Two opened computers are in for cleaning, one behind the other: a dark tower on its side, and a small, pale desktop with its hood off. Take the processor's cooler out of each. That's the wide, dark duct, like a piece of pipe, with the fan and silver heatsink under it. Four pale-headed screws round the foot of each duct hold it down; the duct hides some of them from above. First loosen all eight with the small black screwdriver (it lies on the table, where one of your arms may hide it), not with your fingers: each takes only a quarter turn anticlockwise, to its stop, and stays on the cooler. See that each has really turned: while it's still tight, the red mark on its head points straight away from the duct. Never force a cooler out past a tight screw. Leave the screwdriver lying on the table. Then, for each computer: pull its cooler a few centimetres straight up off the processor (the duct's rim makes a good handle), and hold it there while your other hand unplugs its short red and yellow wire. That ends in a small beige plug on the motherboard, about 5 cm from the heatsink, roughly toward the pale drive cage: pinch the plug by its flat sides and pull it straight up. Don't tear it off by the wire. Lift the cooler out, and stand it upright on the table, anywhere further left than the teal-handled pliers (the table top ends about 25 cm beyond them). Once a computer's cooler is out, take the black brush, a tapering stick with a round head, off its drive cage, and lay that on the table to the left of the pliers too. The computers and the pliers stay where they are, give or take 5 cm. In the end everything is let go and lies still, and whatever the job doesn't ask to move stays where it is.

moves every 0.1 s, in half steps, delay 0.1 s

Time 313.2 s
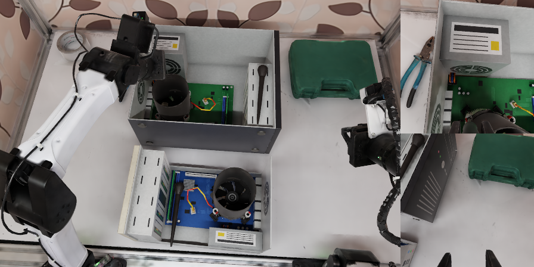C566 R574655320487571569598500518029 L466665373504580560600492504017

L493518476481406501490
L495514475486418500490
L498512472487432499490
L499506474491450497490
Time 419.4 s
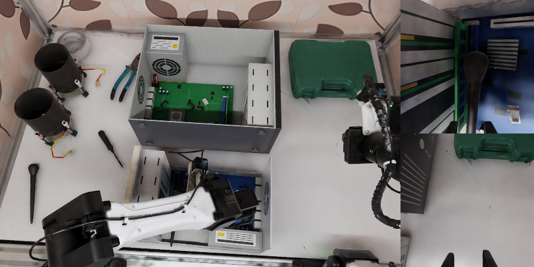C566 R577663319496581558600501505024 L481700291460588527590544491021

L492532503
L492530506
L490530507
L490530507
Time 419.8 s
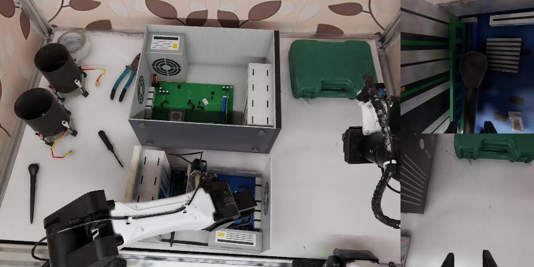C566 R577663319496581558600501505024 L480702291460588527590543492021

L490530507
L490530507
L487530506
L489526505
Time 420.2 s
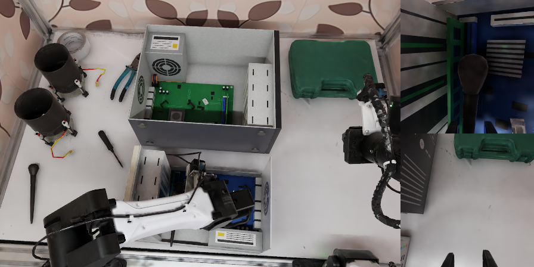C566 R577663319496581558600501505024 L479704291460588527590543492021

L492520506
L493516505
L493516505
L492516503499502503478
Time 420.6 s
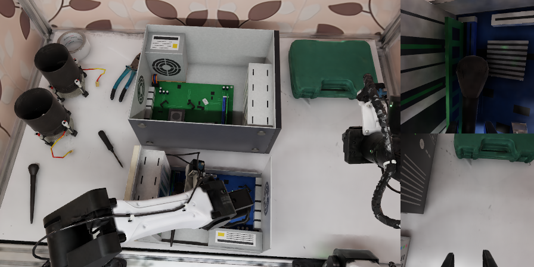C566 R577663319496581558600501505024 L479705292461588527590543492021

L492516503499502503478
L497516502500502500490
L497516502500500500490
L497516502500500500490
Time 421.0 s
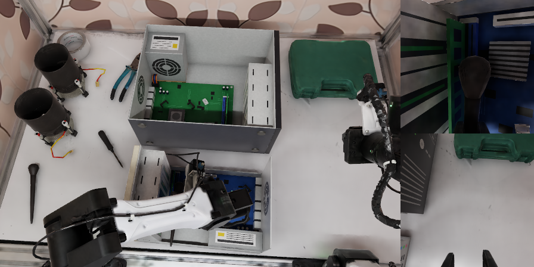C566 R577663319496581558600501505024 L479705292460587528589544490010

L497516502
L497516502
L497516499
L497516499
L496516501
L496516501
L497516499
L497516499
L497516499
L497516499
L497516499
L497516499
L497516499
L497514502500498500514
L495512503
L495512503
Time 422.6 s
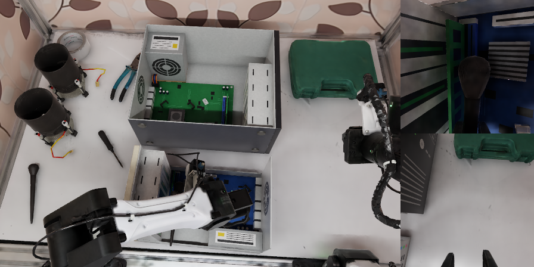C566 R577663319496581558600501505024 L478706292460587527589544490022

L499502503500500500491
L498498501500500500490
L497498499500500500494
hold
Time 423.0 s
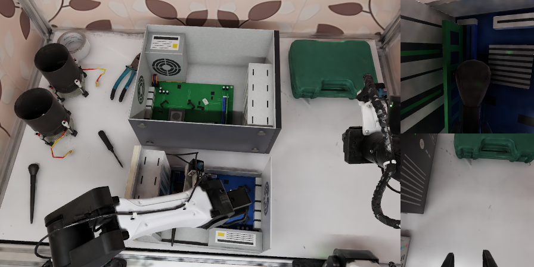C566 R577663319496581558600501505024 L478707293460587527589544491014

hold
L499496498
hold
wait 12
L500498500500500500486
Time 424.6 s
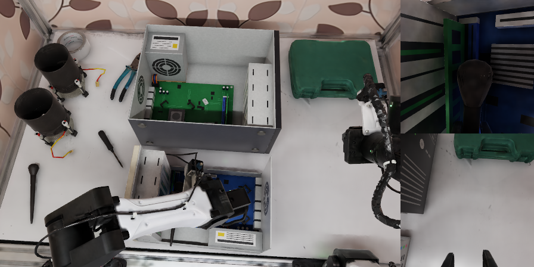C566 R577663319496581558600501505024 L478707292459587527589544491014

L501498502500500500486
L503500501502500499488
L503500501502500499489
L503500501500500500489
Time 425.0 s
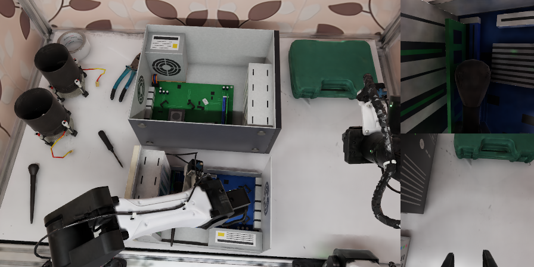C566 R577663319496581558600501505024 L478707292459587527589545490012

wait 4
L513478501
L520456501
L528432503501500497490
L527422501501500497490
L518404505503504491490
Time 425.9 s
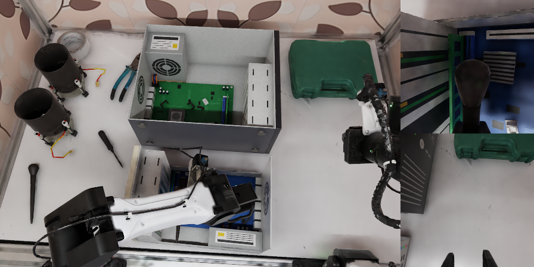C566 R577663319496581558600501505024 L483698294462588528590542491012

L512388511506508484490
L509360520510514472490
L513342530512520465490
L498346540512520465490
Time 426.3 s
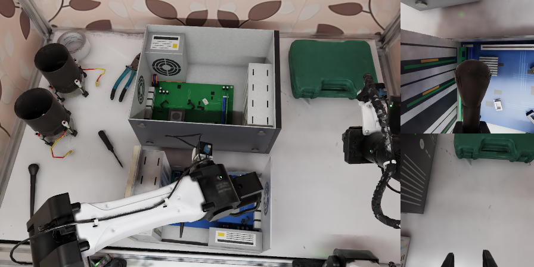C566 R577663319496581558600501505024 L487678296477591534595528488012

L481360547510518469490
L441398552506512477490
L417424552501508480490
L383454553493504483490
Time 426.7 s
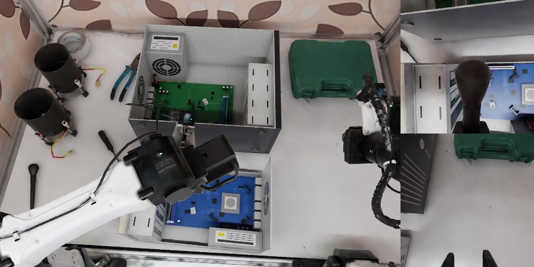C566 R577663319496581558600501505024 L478657305493591540598513488012

L366476552490504485490
L361496544487504485490
L369504538487506485490
L378514523489508483490
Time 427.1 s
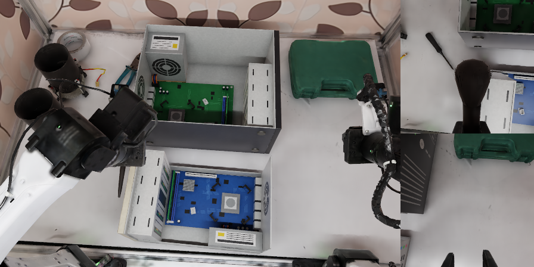C566 R577663319496581558600501505024 L449653312494594534600507498012

L383520517490510482490
L385532501493510483490
L386536493497510485490
L391542489500510486490
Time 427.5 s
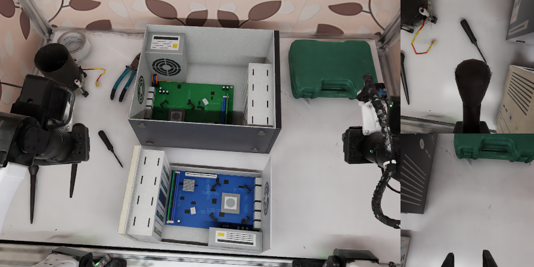C566 R577663319496581558600501505024 L424658310496597524600502508012

L393544493502510489490
L408560500506512491490
L420576506507514493490
L443600512511518495490
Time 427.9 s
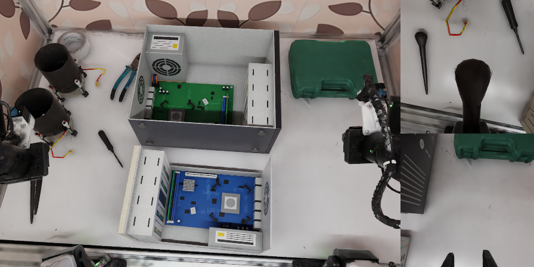C566 R577663319496581558600501505024 L405669303499599516599499515012

L456612520517516496490
L471624529521516498490
L479624536524514503490
L483604546528512505490
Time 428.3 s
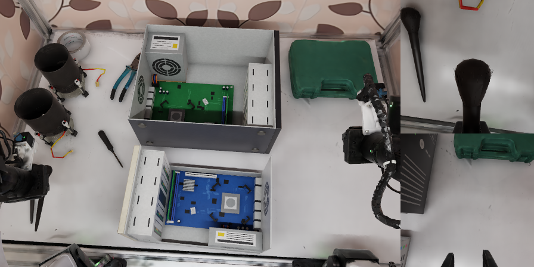C566 R577663319496581558600501505024 L401691298503599511599495512012

L480584550528510505490
L478560553528506505490
L480552550524506503490
L488546542521506503490
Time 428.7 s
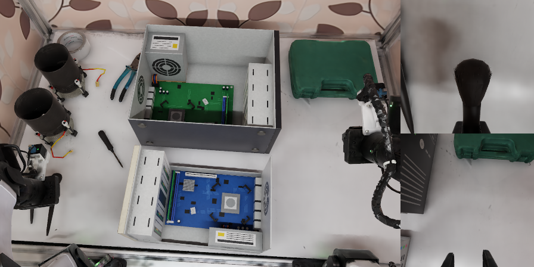C566 R577663319496581558600501505024 L400704299502599515599497510012

L491540537518504502490
L493536536517504500490
L494536533516504499490
L495526532514504500490
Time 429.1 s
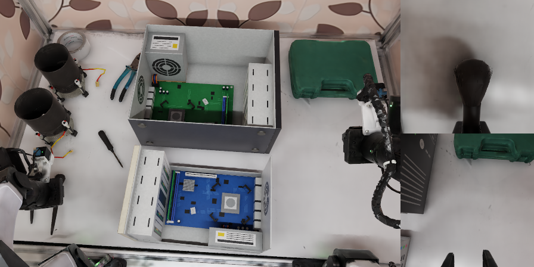C566 R577663319496581558600501505024 L399710300501599517600497509012

L497514528514504500490
L498508526513504498490
L500508522511504498490
L501508519511504498490
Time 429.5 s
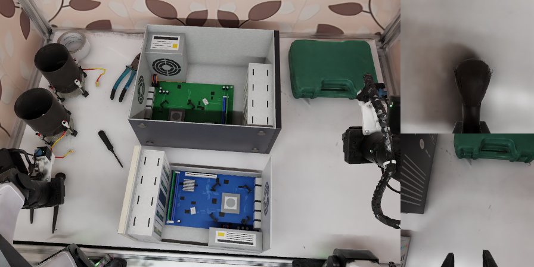C566 R577663319496581558600501505024 L398711301500598519600498509012

L502508518509504496490
L503506515508504497490
L502506511505502497490
L503504505
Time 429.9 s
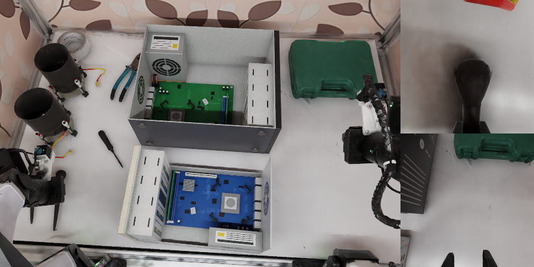C566 R577663319496581558600501505024 L398711304501597523600497508012

hold
hold
L502502496
L501502494
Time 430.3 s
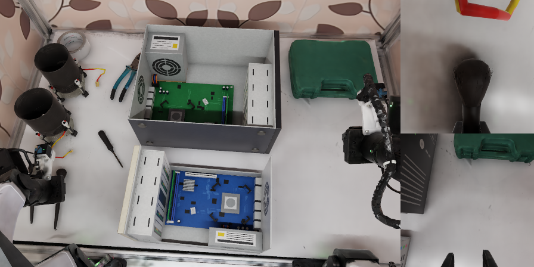C566 R577663319496581558600501505024 L398711304502597524600496508012

L501502494
L502502496
L501502494
L501502494
L501502497
L501500497498500501517
L499500498498500501517
L499500498498500501514
L496496505
L495494506
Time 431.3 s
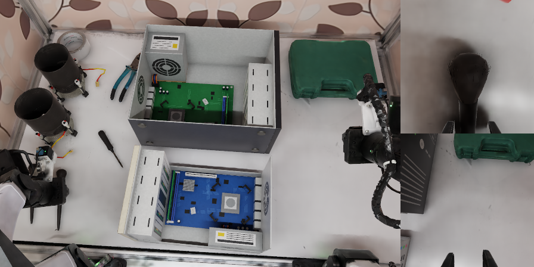C566 R577663319496581558600501505024 L399712303503598522600495508027

L495494506
L495460506
L496428508
L495386511508500504511
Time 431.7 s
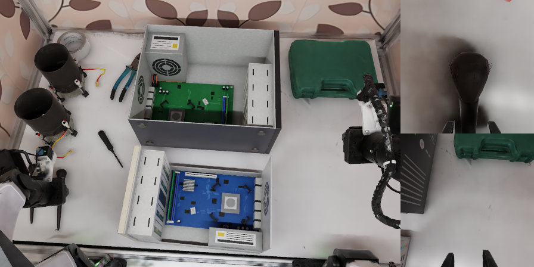C566 R577663319496581558600501505024 L399710303503598521600495508027

L496362508513500505511
L502358496512500504519
L511362488510500500514
L512378485506500498516
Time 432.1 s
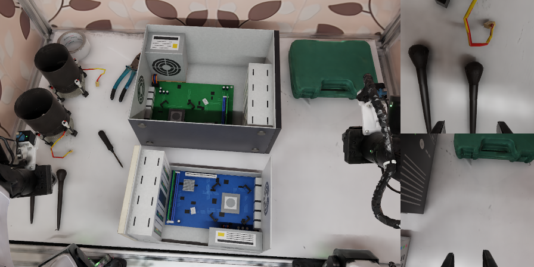C566 R577663319496581558600501505024 L397687306497595530600501508050

L514390485506500498510
L514414485505500497510
L513430487505500497505
L510456490
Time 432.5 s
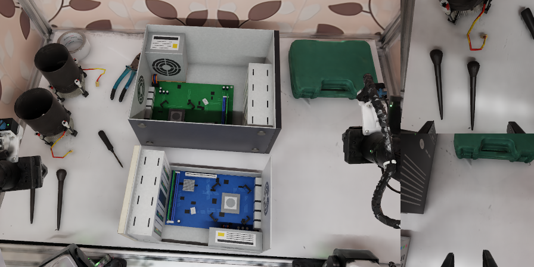C566 R577663319496581558600501505024 L397672305496594533600501508064

L508474494
L508484497
L506484501506502498500
L502484503507502500500
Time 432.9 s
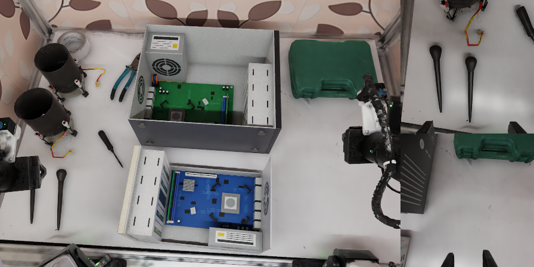C566 R577663319496581558600501505024 L398671304497595531600500508064

L502482506507502500500
L502484506507500500500
L501486504506500501500
L501494502
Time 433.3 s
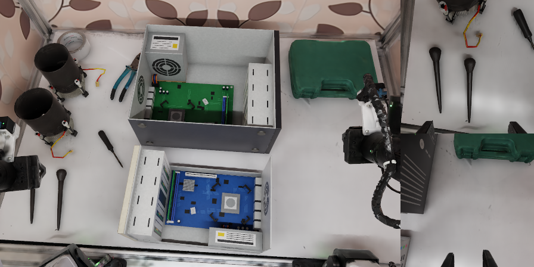C566 R577663319496581558600501505024 L398669304498594534600500508064

hold
hold
hold
hold
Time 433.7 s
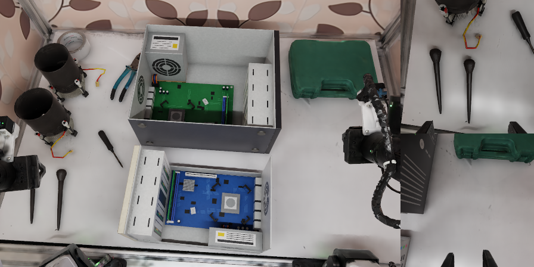C566 R577663319496581558600501505024 L398669304497594534600500507064

hold
hold
hold
hold
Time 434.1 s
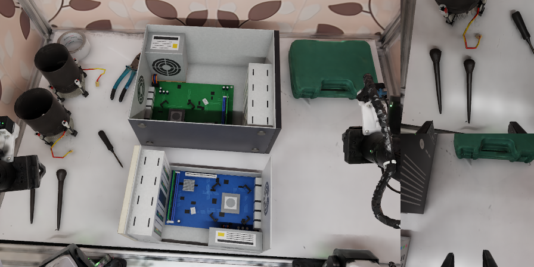C566 R577663319496581558600501505024 L398669304497594534600500507064

hold
hold
hold
hold
